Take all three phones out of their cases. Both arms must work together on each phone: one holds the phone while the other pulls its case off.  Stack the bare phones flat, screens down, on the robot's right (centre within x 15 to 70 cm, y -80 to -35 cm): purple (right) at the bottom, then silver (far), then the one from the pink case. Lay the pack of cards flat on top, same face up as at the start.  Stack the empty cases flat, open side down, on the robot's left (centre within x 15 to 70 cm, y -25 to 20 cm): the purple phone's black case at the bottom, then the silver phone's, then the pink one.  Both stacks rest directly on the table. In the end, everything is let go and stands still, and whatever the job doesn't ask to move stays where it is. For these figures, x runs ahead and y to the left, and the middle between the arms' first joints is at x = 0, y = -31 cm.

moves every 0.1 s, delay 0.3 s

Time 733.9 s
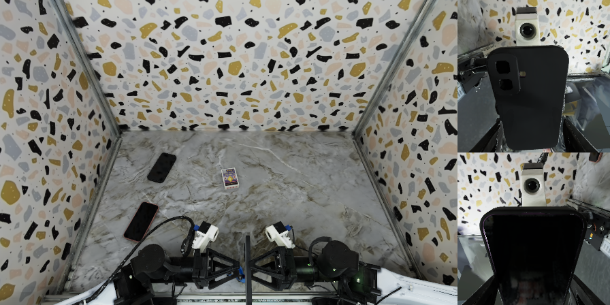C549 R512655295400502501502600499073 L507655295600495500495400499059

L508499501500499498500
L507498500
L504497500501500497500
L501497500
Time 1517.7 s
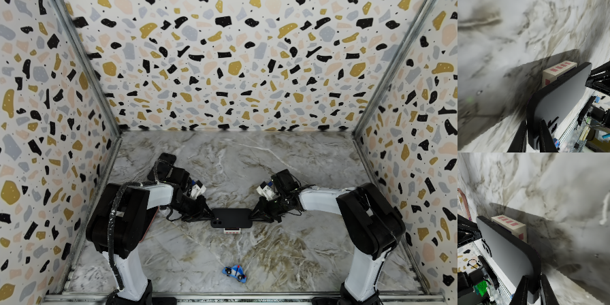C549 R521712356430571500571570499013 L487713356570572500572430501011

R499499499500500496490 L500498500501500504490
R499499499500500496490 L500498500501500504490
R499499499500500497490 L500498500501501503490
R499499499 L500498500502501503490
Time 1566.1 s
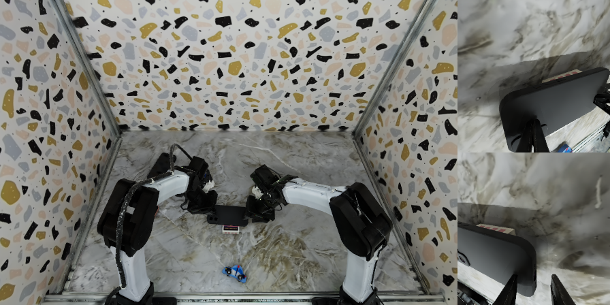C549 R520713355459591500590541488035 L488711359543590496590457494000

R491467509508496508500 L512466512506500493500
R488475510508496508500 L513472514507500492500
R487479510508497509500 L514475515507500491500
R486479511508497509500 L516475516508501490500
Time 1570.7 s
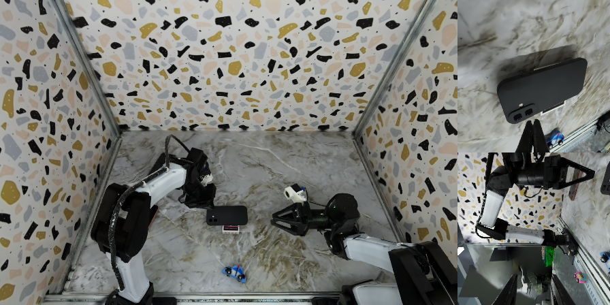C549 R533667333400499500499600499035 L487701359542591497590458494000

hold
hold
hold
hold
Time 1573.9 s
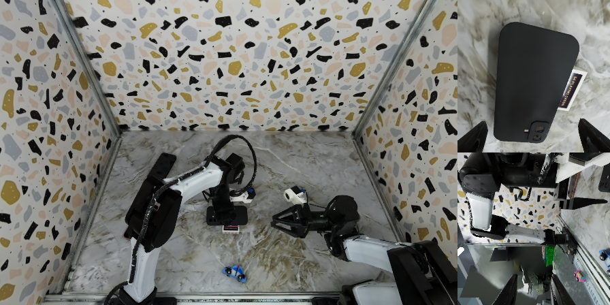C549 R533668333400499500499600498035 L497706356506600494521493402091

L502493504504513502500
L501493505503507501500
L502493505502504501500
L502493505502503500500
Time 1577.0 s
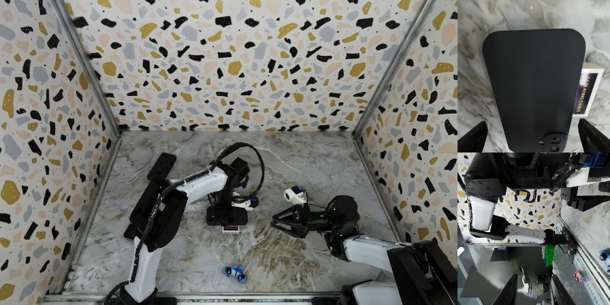C549 R533668333400499500499600498035 L498710359501600501500501400091

L500503499
hold
hold
hold
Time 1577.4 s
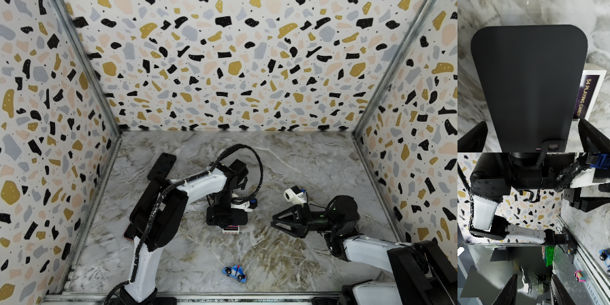C549 R533668333400499500499600498035 L497712358501600499502499400091

hold
L499500500499500501495
L499500500499500501495
L499500500500500500495
L500498500500500500495
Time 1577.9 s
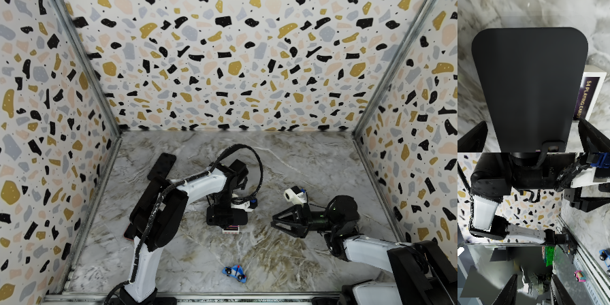C549 R533668333400499500499600498035 L498713358502600499502499400091

L500497500500500500495
L500497500500500500495
L500497500500500500495
L500497501500500500495
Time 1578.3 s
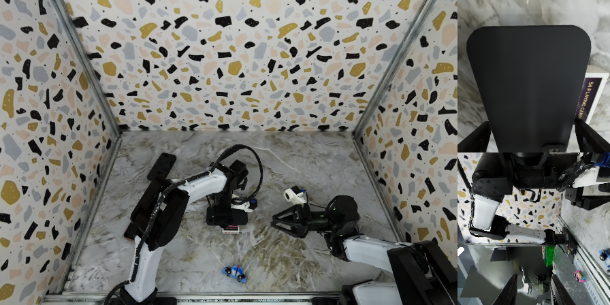C549 R533668333400499500499600498035 L497713358501600499502499400083

L501497501501500500495
L501497501501500500495
L501497501501500500495
L501497501501500500495
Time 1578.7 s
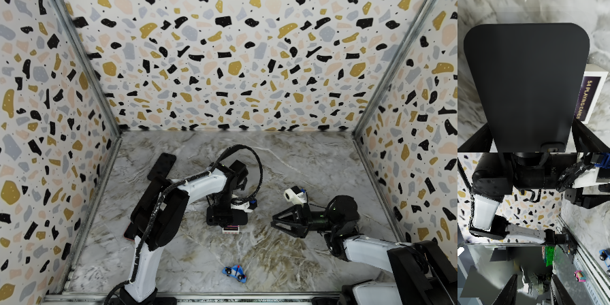C549 R533668333400499500499600498035 L497713357501600498502498400077

L501497501501500500495
L501497501501500500495
L501498501501500500508
L501498501
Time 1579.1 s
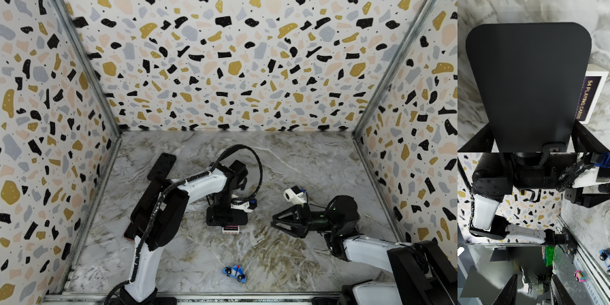C549 R533668333400499500499600498035 L497713357501600498502498400074

L501498502
L501498502
L501498502
L501498502
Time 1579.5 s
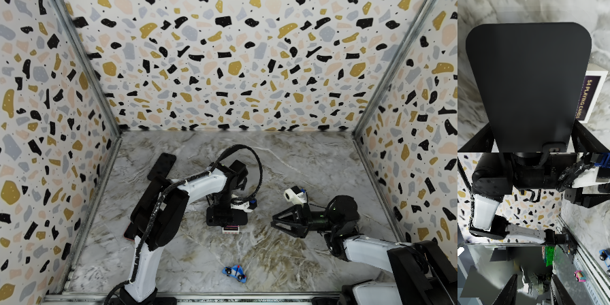C549 R533668333400499500499600498035 L497713357501600498503498400074

L501499502
L501499501
hold
hold
L500499501500500499490
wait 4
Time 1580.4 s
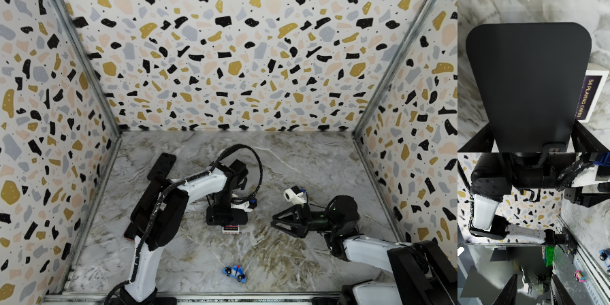C549 R533668333400499500499600498035 L497713358500600499503499400074

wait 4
R500503503 L501492500
R500507506 L501485500
R500509509 L502476497
R500507510 L501469494
R500504511505500501500 L501463485
R499502511506500501500 L501461479499501501490
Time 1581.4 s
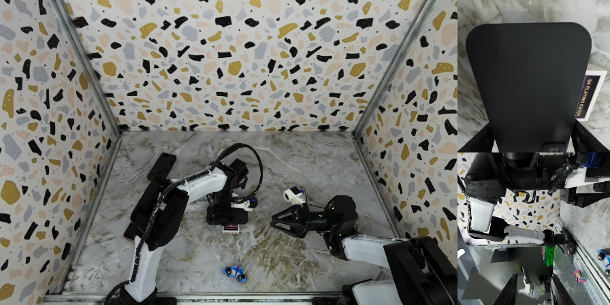C549 R533671334400500501500600495035 L497711358501600499503499400074

R499497508506499501500 L502461472
R499493506507499502500 L502462469498500503490
R499490504508499502500 L501463469498499503490
R499491503506499501500 L500464470498498503490
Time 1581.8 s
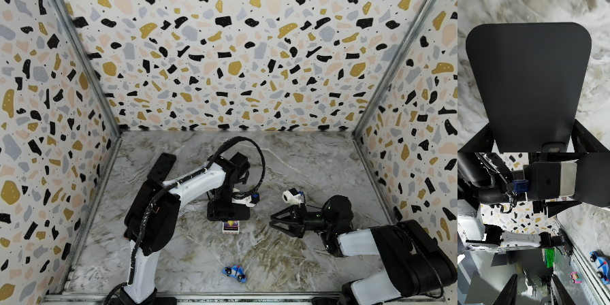C549 R533676337400501502501600491035 L499701356503600501501501400074

R500491503505499501500 L498466472499498503490
R500492503505499501500 L497470475499498503490
R500493502504499501500 L496475479499498504490
R499495500503499501500 L495484486499498504490
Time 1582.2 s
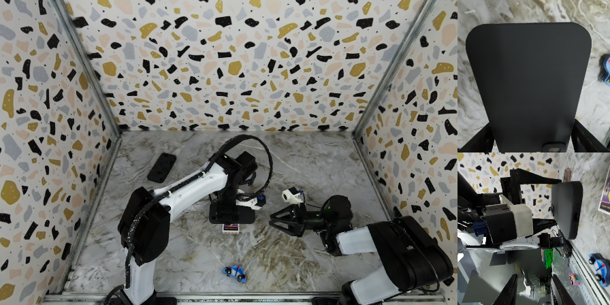C549 R533676337400500502500600494035 L501689348503600501499501400074

R500497500 L495488488499498504490
R500498500 L495489490499498503490
L496487490500498503490
L497487492
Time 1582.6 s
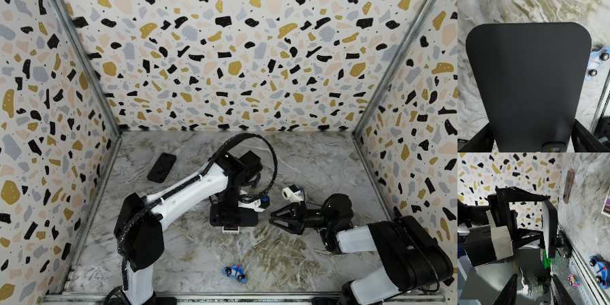C549 R533674338400499501499600498035 L502682342502600500499500400074

L497488492
L496489493
L496490493
L496490493
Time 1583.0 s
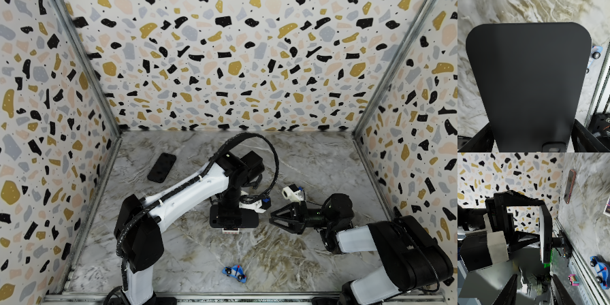C549 R533673338400499500499600499035 L502679340501600500500500400074

L496492495
L496494497
L496496498
L496497499
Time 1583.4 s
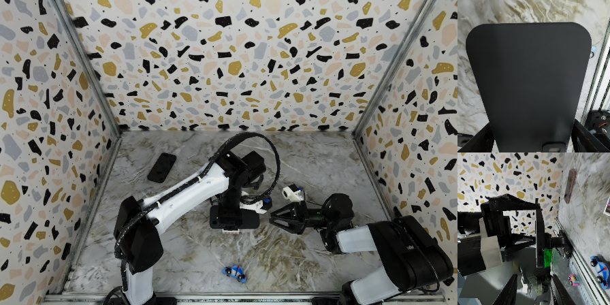C549 R533673338400499500499600498035 L503677338501600499500499400074

L497497499
L497497499
L497498499
L498499500
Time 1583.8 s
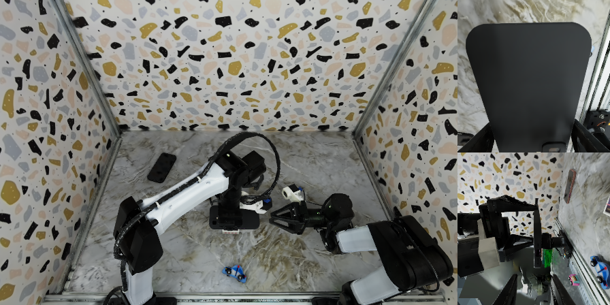C549 R533673338400499500499600498035 L502676338501600499500499400074

hold
hold
hold
hold
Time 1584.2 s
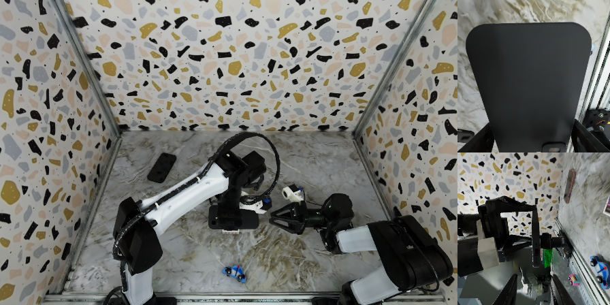C549 R533673338400499500499600498035 L502675337499600500501500400074

hold
R493501501500500500488
R487502502500500500488
R482502502500500500493
R479501502
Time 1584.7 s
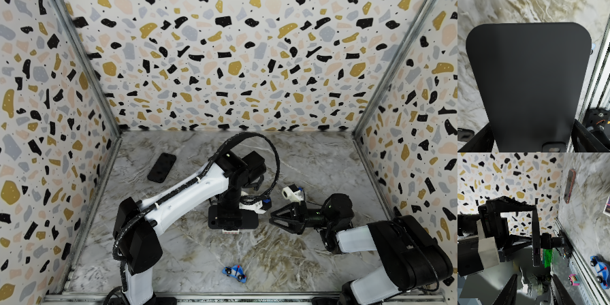C549 R533674338400499500499600498032 L502675337499600500501500400074

R480499502
R481499503
R482499503
R482500503
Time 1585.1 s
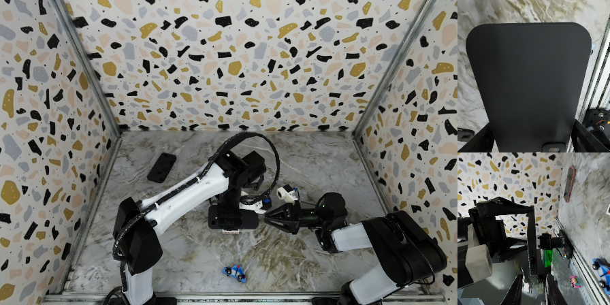C549 R528674338400499499499600496024 L502675337499600500501500400074

R483500502
R485500502
R487501502
R488501502
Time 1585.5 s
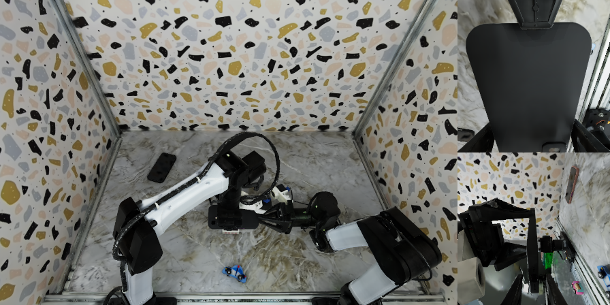C549 R523674338400499499499600497024 L502675337499600500501500400074

R489501502
R489501501
R490501501
R492501501
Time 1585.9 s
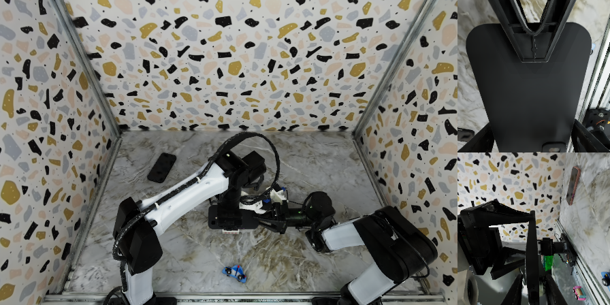C549 R519674339400499500499600497024 L502675337499600500501500400074

R495501501
R497501501
R497502500
R497502499
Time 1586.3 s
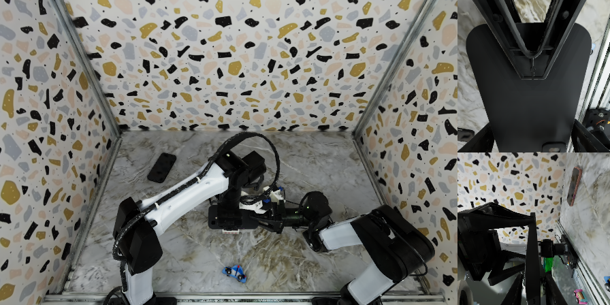C549 R517674339400499500499600497024 L502675337499600500501500400074

R497501499
R498501499
hold
hold
